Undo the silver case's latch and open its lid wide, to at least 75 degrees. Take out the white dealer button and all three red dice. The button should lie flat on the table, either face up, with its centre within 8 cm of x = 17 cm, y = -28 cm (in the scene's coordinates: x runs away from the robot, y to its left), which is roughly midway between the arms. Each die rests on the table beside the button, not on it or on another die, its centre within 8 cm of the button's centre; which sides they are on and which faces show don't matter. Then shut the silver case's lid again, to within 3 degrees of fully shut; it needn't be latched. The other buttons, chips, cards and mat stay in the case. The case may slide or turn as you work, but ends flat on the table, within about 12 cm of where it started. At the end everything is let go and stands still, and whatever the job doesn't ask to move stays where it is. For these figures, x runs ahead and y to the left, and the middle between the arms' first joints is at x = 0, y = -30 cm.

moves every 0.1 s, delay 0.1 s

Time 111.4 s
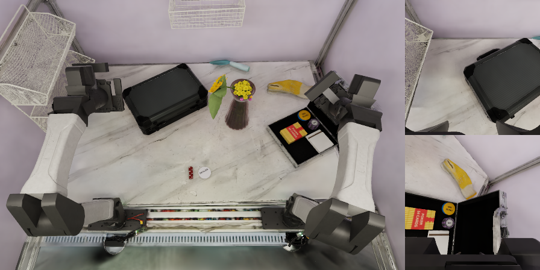C561 R608662362517566573569439539028 L418667373498567574600501502074

R523477497504505493500
R522477497504505493500
R523477496504506493500
R523479496504506493500
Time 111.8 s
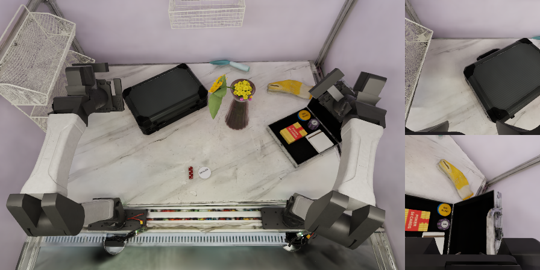C561 R611662364517565574569438538028 L418667373498567574600501502074

R521479494503506493500
R519479493503506493500
R517479492503505493500
R516479491503506493500
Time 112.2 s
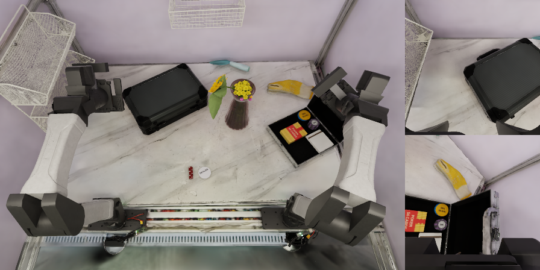C561 R613661365517565574569438538028 L418667373498567574600501502074

R516480491503506493500
R516480491502506493500
R514482491502506494500
R509487492501504495500
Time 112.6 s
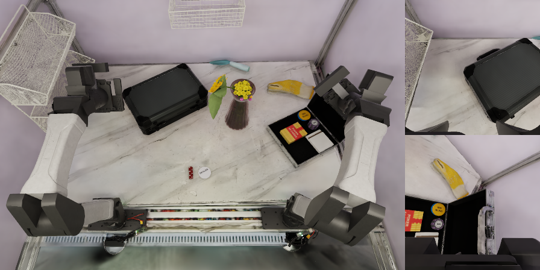C561 R615659365520563575568436536028 L418667373498567574600501502074

R504494493500503498500
R501498495
R500501497
R499502497
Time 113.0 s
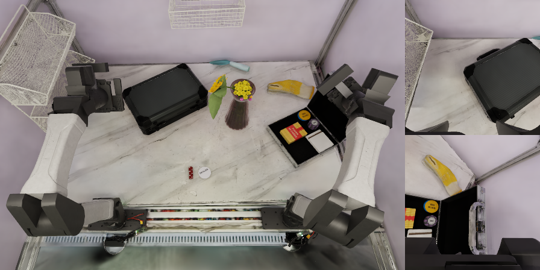C561 R617656363524561576567433533028 L418667373498567574600501502074

R499503498
R499502499
hold
hold
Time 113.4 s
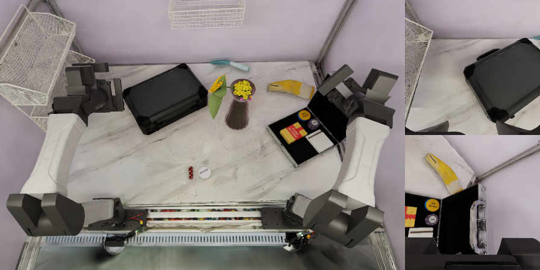C561 R617656363524562575567434533028 L418667373498567574600501502074

hold
R503503507
R505506511
R507509515
R508508515
R507508516
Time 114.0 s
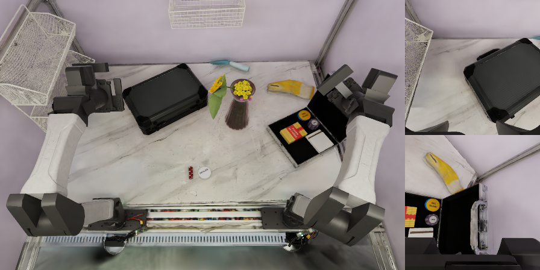C561 R617658364524563574567434534028 L418667373498567574600501502074

R506506515
R505507515
R505508514
R504509514
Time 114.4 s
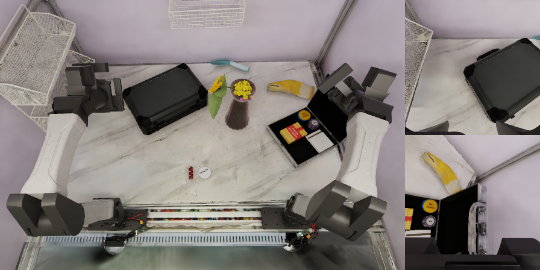C561 R619659366524563574567434534028 L418667373498567574600501502074

R503510513
R503510512
R502510510
R501510508
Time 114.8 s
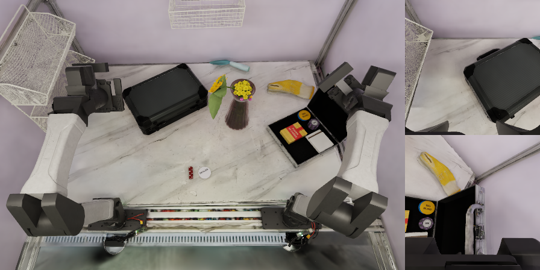C561 R620659368525562575567433533028 L418667373498567574600501502074

R501509507
R501510506
R501510506
R500510506
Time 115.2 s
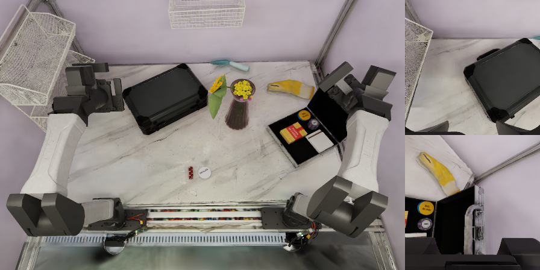C561 R620659369525561575567433533028 L418667373498567574600501502074

R500510505499500501495
R499508503499500501495
R499505501
R499502501
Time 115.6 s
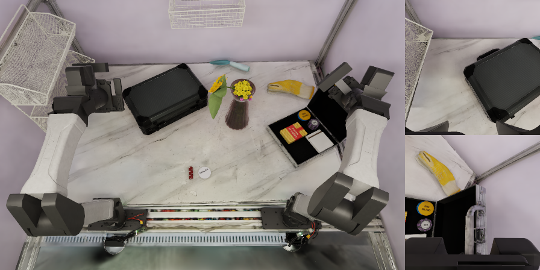C561 R621661370525562575567434533021 L418667373498567574600501502074

hold
hold
hold
R499500499500500500493
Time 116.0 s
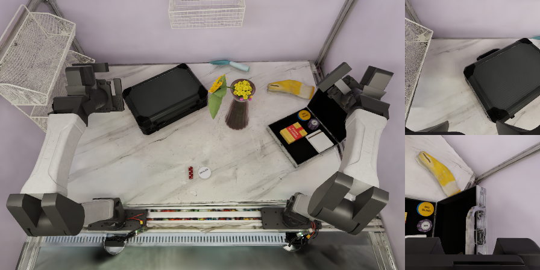C561 R620662370524562575567434533023 L418667373498567574600501502074

R500500499500500500493
R500500499500500500488
R500500499500500500492
R500500499500500500492
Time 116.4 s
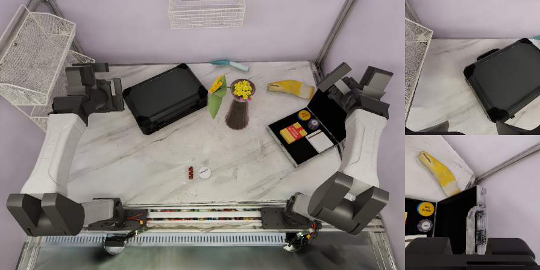C561 R620662370524562575567434533012 L418667373498567574600501502074

R500499499500500500493
R500499499500500500495
R500499499500500500495
hold
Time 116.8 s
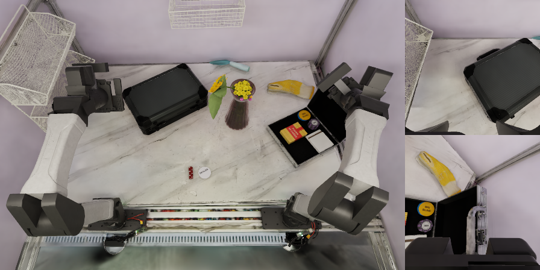C561 R620662370524562575567434533011 L418667373498567574600501502074

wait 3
R494501496
R488502493
R477503488
R469504483
R462507480
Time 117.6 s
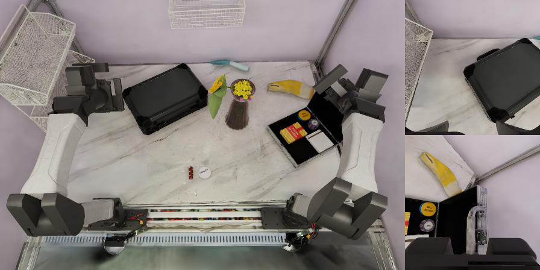C561 R618662369525561575566433532011 L418667373498567574600501502074

R459509478
R469509483
R470512483
R469514484
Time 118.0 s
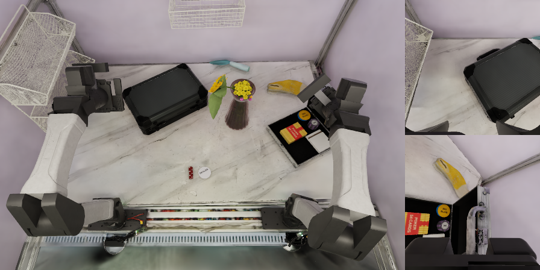C561 R605664363525561575566432532011 L418667373498567574600501502074

R470514484
R469518484
R470520484
R473519486
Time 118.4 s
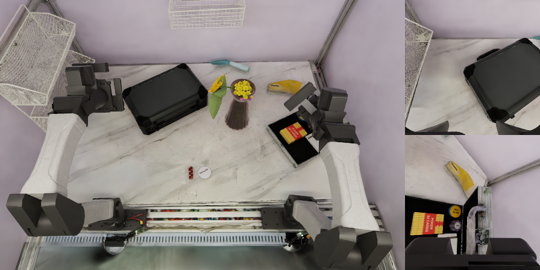C561 R595668358525561575566433533011 L418667373498567574600501502074

R474522486
R475525487
R478523488
R479526489
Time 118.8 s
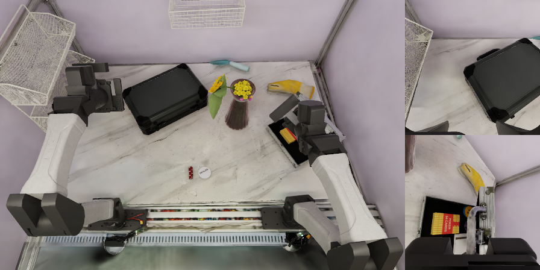C561 R587674354524562575566433534011 L418667373498567574600501502074

R481527490
R484524492502503499490
R485527493502503499490
R486528494502503499490
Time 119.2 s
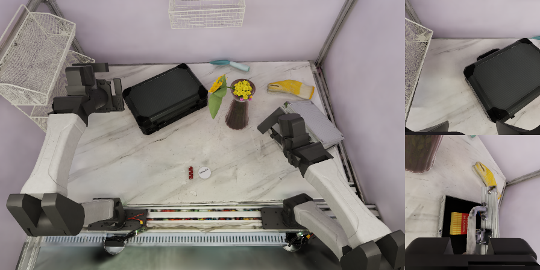C561 R578686349523563574566434536011 L418667373498567574600501502074

R490522496503503499490
R491525497502503499490
R492527498503503499490
R494520500503503499490
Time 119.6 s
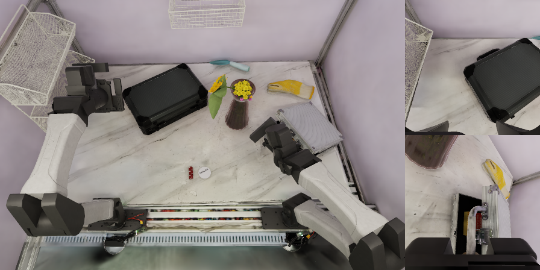C561 R574695347523563574566434536011 L418667373498567574600501502074

R496519501503502499490
R497516502504502499490
R497515503504502499490
R498513504504502500490
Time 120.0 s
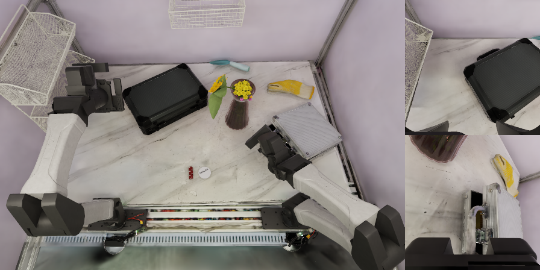C561 R572703345524564573566434536011 L418667373498567574600501502074

R498510504504502500490
R499508504504502500490
R499504505504502499490
R499503505504501499490
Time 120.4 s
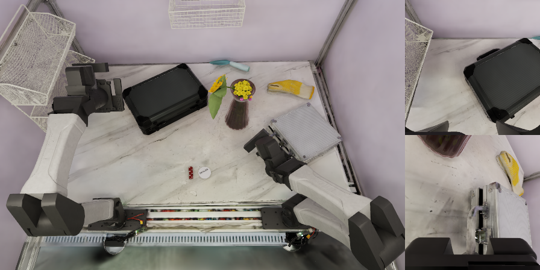C561 R571709345524564573566434536011 L418667373498567574600501502074

R500503505504501499490
R499504505504501500490
R499501505503501500490
R499500505503501499490
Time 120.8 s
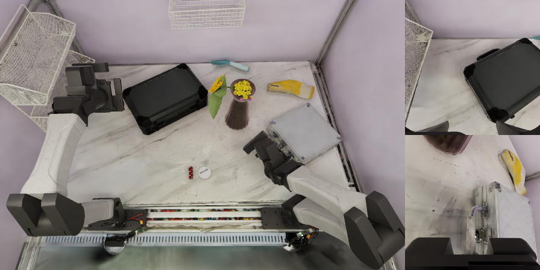C561 R571712345525564573566434535011 L418667373498567574600501502074

R499501505503501499490
R499501505503501500490
R499501504
R499500503502500500525
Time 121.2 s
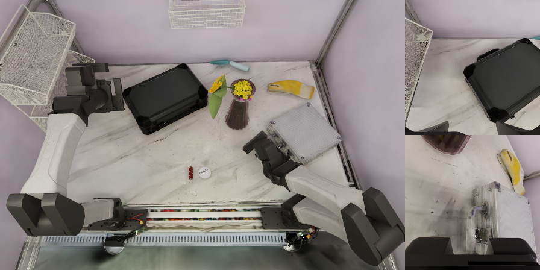C561 R571712345526562574566433534011 L418667373498567574600501502074

R499500502501500500525
R499500502501500500523
hold
hold
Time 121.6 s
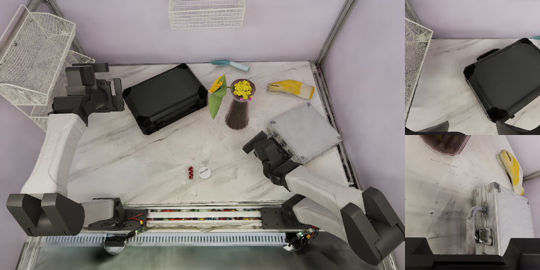C561 R571713346526562574566433533036 L418667373498567574600501502074

hold
hold
hold
hold
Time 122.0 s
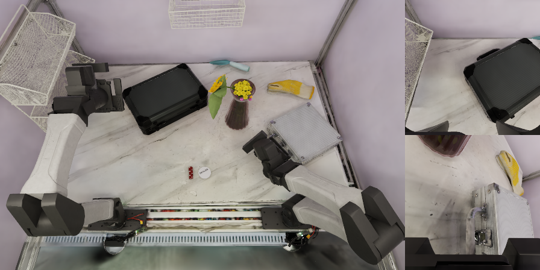C561 R571712346526561575566433533035 L418667373498567574600501502074

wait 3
R498494492
R495487484
R495474479497500506500
R497464478494502512500
R497455480491503517500
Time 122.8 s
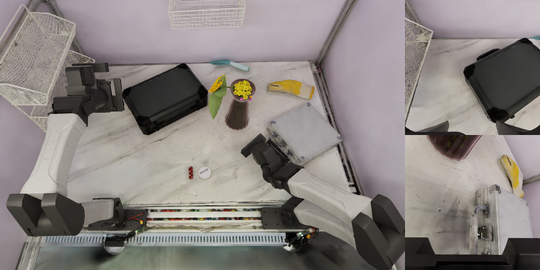C561 R569708342522561576566434534035 L418667373498567574600501502074

R496456477486502520500
R499477478485501514500
R500495479487499508500
R499508482489498503500
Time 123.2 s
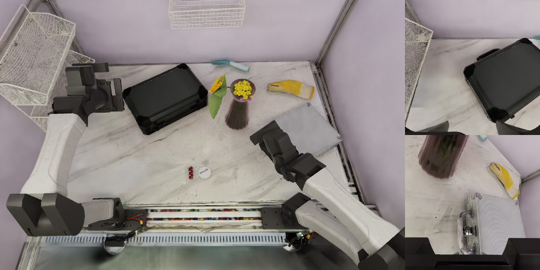C561 R568693340514567573578447533035 L418667373498567574600501502074

R500507486492499502500
R500503492496500502500
R499501495497500503500
R499499497
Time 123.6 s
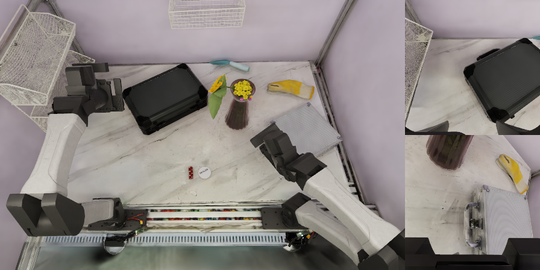C561 R568696337513572569578450538035 L418667373498567574600501502074

R499497499
R499496501
R499495502
R499495503
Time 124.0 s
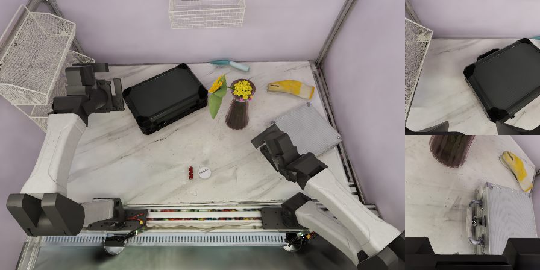C561 R568696336511574567579453540035 L418667373498567574600501502074

R500497502
hold
hold
hold
